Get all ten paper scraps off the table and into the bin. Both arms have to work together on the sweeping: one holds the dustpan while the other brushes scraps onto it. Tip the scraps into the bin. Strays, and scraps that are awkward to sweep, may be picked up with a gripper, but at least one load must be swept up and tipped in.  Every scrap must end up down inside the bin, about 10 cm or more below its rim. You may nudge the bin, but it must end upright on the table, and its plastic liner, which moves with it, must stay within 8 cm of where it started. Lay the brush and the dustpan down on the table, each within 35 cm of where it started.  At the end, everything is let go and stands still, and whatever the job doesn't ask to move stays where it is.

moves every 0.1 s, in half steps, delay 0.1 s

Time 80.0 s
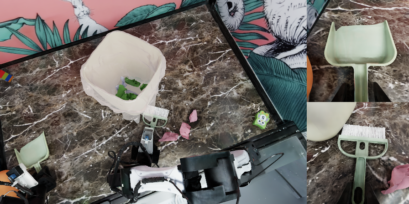C574 R495684264509568573599502486018 L393685233458567561580495560018

R509516495494502498482 L498494506502504505482
R509516495494502498482 L500494506503504503483
R509514495494502500482 L500494506503502503483
R509514495494502500490 L500496504501502503483
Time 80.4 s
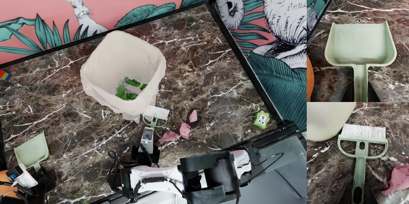C574 R495684264509567573599502487018 L392684233458566562581496559018

R509502495492502499490 L499486502
R507490494492504499490 L500474500
R524466494492500499490 L500452500
R541444494492496499490 L501434503
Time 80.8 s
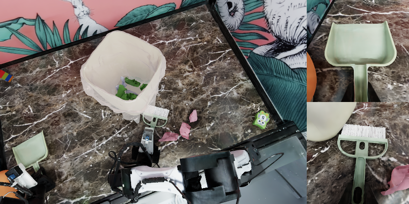C574 R497684264509568573599501486018 L392680234456564563581498558018

R553422495492492499490 L499422502
R550406498496488500490 L504426500497500492490
R531426497498490499490 L511460494496500488490
R520454499501492496490 L516488493494500487490
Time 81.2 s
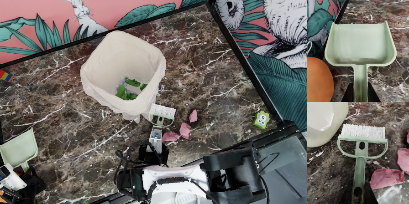C574 R503674264506570571599503489018 L391668235455562564581499558018

R509478499502494494490 L514504492494498487490
R508484501502496494490 L509500495497498492490
R506484502501496496490 L503492499
R506484502 L498490499
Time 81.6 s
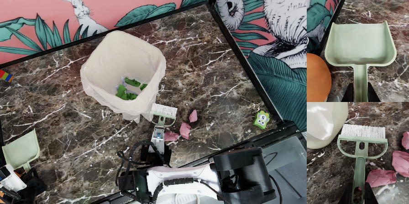C574 R504674263506570571599502490018 L393670234458566563581496558018

R504484501 L496488500
R502484501 L496490500
R499486502 L497494501
R499490502
